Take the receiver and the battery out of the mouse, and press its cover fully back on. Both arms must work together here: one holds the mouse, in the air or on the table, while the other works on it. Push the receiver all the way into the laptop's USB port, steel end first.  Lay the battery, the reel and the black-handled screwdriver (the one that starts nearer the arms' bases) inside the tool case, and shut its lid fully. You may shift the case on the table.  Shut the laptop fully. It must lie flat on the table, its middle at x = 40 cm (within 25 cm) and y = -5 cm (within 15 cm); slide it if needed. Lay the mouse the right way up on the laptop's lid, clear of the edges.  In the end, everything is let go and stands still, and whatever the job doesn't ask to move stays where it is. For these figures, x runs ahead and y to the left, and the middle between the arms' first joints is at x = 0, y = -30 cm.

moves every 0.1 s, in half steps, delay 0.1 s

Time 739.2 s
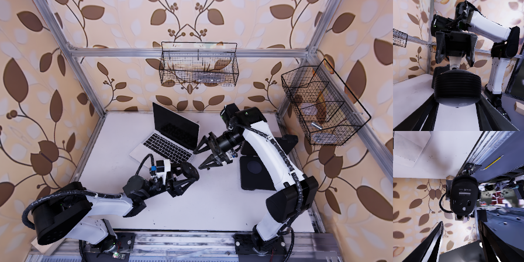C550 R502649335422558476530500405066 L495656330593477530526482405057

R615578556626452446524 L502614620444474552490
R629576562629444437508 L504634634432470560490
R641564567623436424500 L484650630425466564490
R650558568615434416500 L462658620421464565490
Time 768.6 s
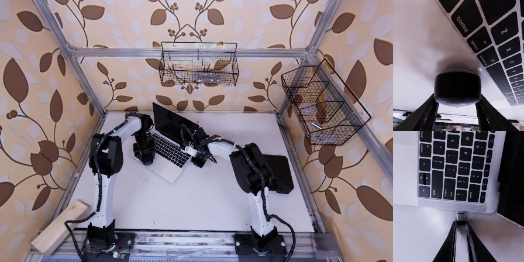C550 R496721375466592516547502588013 L434717379505597475596503529057

R492490515506500505490 L501522510
R493492512505500503490 L501524510
R495496510 L501524510
R496498507 L501524510
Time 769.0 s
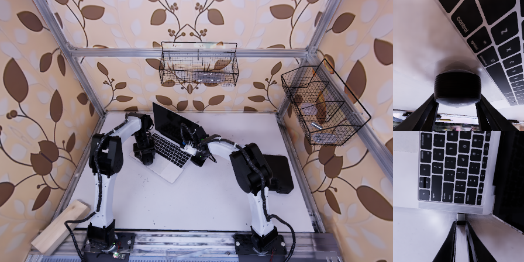C550 R495720377465592518547501588013 L434717379505597475596503529057

R498498507 L501522510
R497498505 L501522510
R497498505 L501524510
R497498505 L501524510
R497498505 L501522510
R497498505 L501524510
R499498504 L501524510
R497498505 L501522510
R499498504 L501524510
R499498504 L501524510
R497500505 L501524510
R497500503 L501524510
L501524510
R496500501 L501522510
R496502501 L501524510
R496502501 L501524510
R494502502 L501522510
R494502502 L501522510
R494502502 L501524510
R494502502 L501524510
R495502504 L501522510
R494502502 L501524510
R495502504 L501524510
R495502504 L501524510
R495502504 L501524510
R497502503 L501524510
R496502501 L501522510
R496502501 L501522510
R496502501 L501522510
R497502503 L501524510
R496502501 L501524510
R497502503 L501522510
R494502502 L501522510
R494502502 L501522510
R494502502 L501522510
R494504502 L501522510
R494504502 L501524510
R494504502 L501522510
R494504502 L501524510
R494504502 L501524510
R494504502 L501522510
R494504502 L501522510
R494504502 L501524510
R494504502 L501524510
R494504502 L501522510
R494504502 L501522510
R494504502 L501522510
R494504502 L501524510
R494504502 L501522510
R494504502 L501524510
R496504501 L501524510
R498504499 L501522510
L501524510
R499502498 L501522510
R499504498 L501524510
R499504498 L501522510
R499504498 L501522510
R499504498 L501524510
R499504498 L501522510
R499504498 L501524510
R499504498 L501522510
R499504498 L501522510
R499504498 L501524510
R499504498 L501522510
R499504498 L501524510
L501524510
L501522510
R499504496 L501524510
R499506496 L501522510
R499504496 L501522510
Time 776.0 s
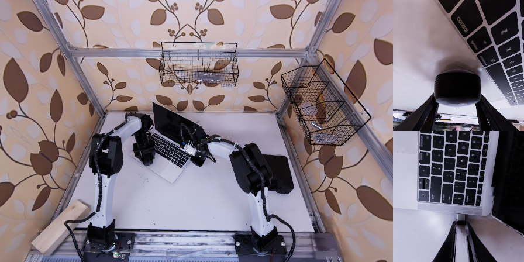C550 R495721377465592519547500588013 L434717379505597475596503529057

R497504497 L501522510
R497502497 L501524510
R499502496 L501522510
R499502496 L501522510
R499502496 L501522510
R499502496 L501524510
R499502496 L501522510
R499502496 L501524510
R499502496 L501522510
R499502496 L501522510
R499502496 L501522510
R499502496 L501522510
R496502495 L501522510
R496502493 L501524510
R496502495 L501524510
R496502495 L501522510
R496502495 L501522510
R496500495 L501522510
R496500495 L501524510
R496502495 L501522510
R496502495 L501524510
R496500495 L501524510
R496502495 L501524510
R496502495 L501522510
R496502495 L501522510
R496502495 L501522510
R496502495 L501522510
R496500495 L501524510
R494500495 L501522510
R493500498 L501522510
R493498498 L501522510
R492498500 L501522510
R490498501 L501522510
R490496503 L501524510
R488496503501498504490 L501522510
R488496503 L501522510
R488496503 L501522510
R488496503 L501524510
R488496503 L501524510
R488496503 L501522510
R488496503 L501522510
R488496503 L501524510
R488496503 L501522510
R488496503 L501522510
R488496503 L501522510
R488496503 L501524510
R488496503 L501524510
R488496503 L501522510
R492496500 L501522510
R497498497 L501524510
R502498493499498502490 L501524510
R505500490 L501522510
R504500493 L501522510
R502500493 L501522510
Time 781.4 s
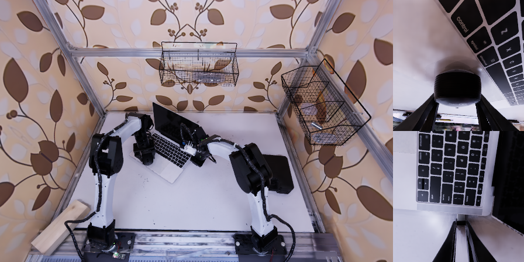C550 R495721377465592519547500588013 L434717379505597475596503529057

R504498493 L501522510
R509498489 L501524510
R511498486495500497490 L501524510
R512498486495500497490 L501522510
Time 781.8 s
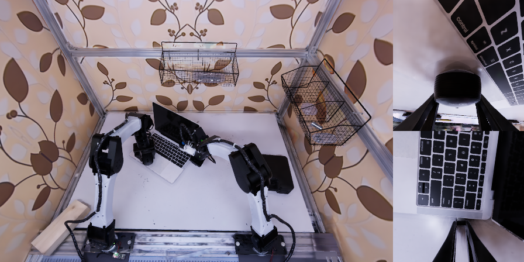C550 R494721378463591520547499588013 L434717379505597475596503529057

R512498486495500497490 L501524510
R512498486495500497490 L501522510
R512498486494500495490 L501522510
R512498486494500495490 L501522510
R512498486494500495490 L501522510
R511498486494500495490 L501522510
R511498486495500497490 L501524510
R511498488495500497490 L501522510
R509498489 L501522510
R507498489 L501522510
R506498492 L501522510
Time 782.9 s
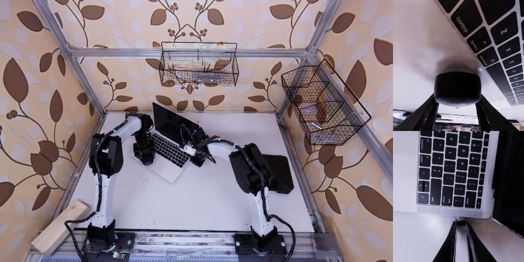C550 R494721377464591520547499588013 L434717379505597475596503529057

R504498493 L501522510
R504498493 L501522510
R502498493 L501524510
R502498493 L501522510
R502498493 L501522510
R501498496 L501522510
R496500507 L501524510
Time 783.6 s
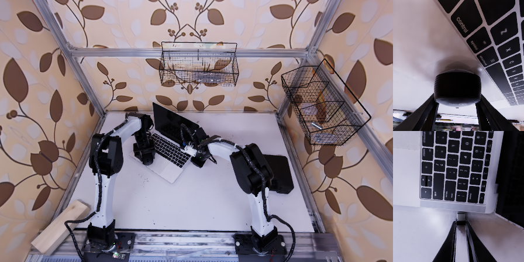C550 R495720374465592517547502588013 L434717379505597475596503528057

R493508512 L501522510
R494510514 L501522510
R494510514 L501522510
R495510512 L501522510
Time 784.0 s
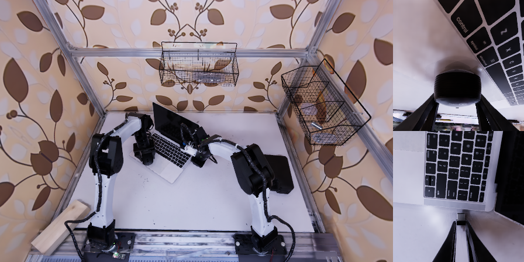C550 R495719375464592518547501588013 L434717379505597475596503528057

R496512507 L501522510
R499514504 L501522510
R501512502 L501522510
R502508499 L501522510
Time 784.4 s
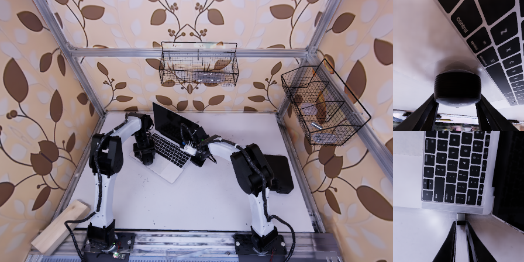C550 R494720376464591518547501588013 L434717379505597475596503528057

L501522510
L501522510
L501522510
R501498502 L501522510
R499498504 L501522510
R499498504 L501522510
R497498505 L501522510
R496496507 L501522510
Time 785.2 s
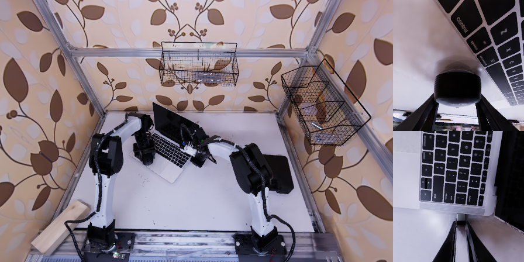C550 R495721376464592518547501588013 L434717379505597475596503528057

R496496507 L501522510
R495494506 L501522510
R497496505 L501522510
R497496505 L501522510
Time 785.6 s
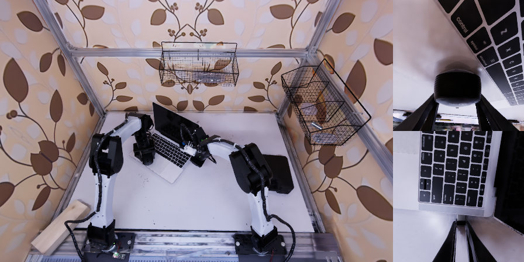C550 R494721376464592518547501588013 L434717379505597475596503528057

R497496505 L501522510
R497496505 L501522510
R497496505 L501522510
R497496503 L501522510
R497496503 L501522510
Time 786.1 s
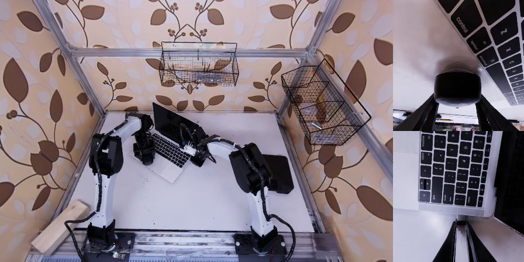C550 R494721376465592518547501588013 L434717379505597475596503528057

R497496503 L501522510
R497496503 L501522510
R497496503 L501522510
R497496503 L501522510
R497496503 L501522510
R497496505 L501522510
R497496505 L501522510
R498496507 L501522510
R500496506 L501522510
R500496508 L501522510
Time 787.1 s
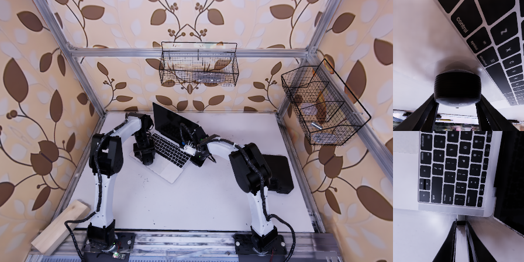C550 R494721376465592517547501588013 L434717379505597475596503528057

R500496508 L501522510
R501496510 L501522510
R501496510 L501522510
R501496510 L501522510
R501496510 L501522510
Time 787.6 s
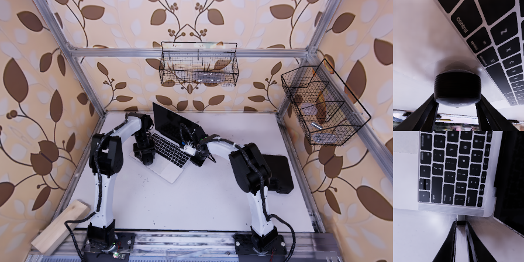C550 R494721376465592517547501588013 L434717379505597475596503528057

R501496510 L501522510
R498496509 L501522510
R496496507 L501522510
R496496507 L501522510
R496496507 L501522510
R498496507 L501522510
R498496507 L501522510
R496496507 L501522510
R496496507 L501522510
R498496507 L501522510
R498496507 L501522510
R498496507 L501522510
R498496509 L501522510
R500496508 L501522510
R501496510 L501522510
R500494508 L501522510
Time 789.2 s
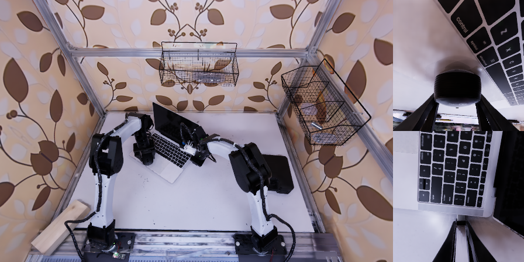C550 R494721377465592517546501589013 L434717379505597475596503528057

R502494508 L501522510
R504494505 L501522510
R504494505 L501522510
R503494503 L501522510
R503494503 L501522510
R504494505 L501522510
R503494503 L501522510
R503496503 L501522510
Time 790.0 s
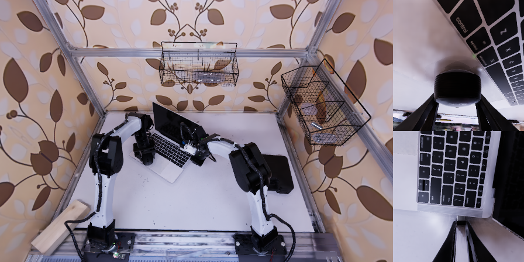C550 R494721378464592517546501589013 L434717379505597475596502528057

R502494501 L500522508
R502494499 L500522508
R503496497 L500522506
R503496495 L500522506
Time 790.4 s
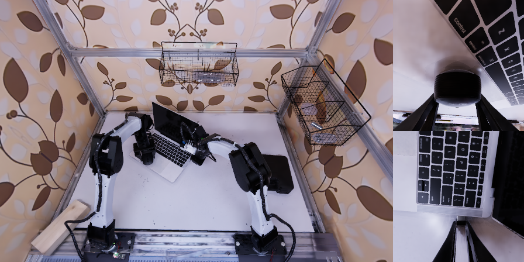C550 R494721379464591519547500588013 L434717380505597476596502529057

R503496495 L500522506
R502496493 L500522506
R501496496498502501490 L500522506
R501498496 L500522506
R499498498501502502490 L500522506
R498498499 L500522506
R498500501501504504490 L500522506
L499522504
R497500503502504506490 L499522504
R494502502502504506490 L499522504
R494502502502506508490 L499522504
R492502502505508509490 L499522504
R490502501505510511490 L499522504
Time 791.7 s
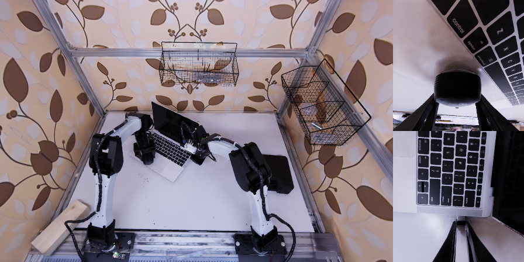C550 R494721380463591520548500588013 L434717380505597476596502529057

R490500501506510513490 L499522502
R490500501505508511490 L499522502
R490500501505506509490 L499522502
R490500501505504509490 L499522502
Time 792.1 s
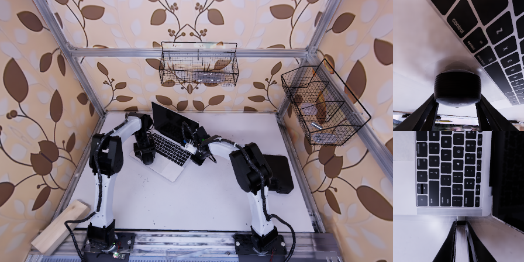C550 R494721380462590522551501586013 L434717380505597476596502529057

R492500500506502507490 L499522502
R492500500506502507490 L499522502
R492498500504500505490 L499522502
R492498500 L499522502
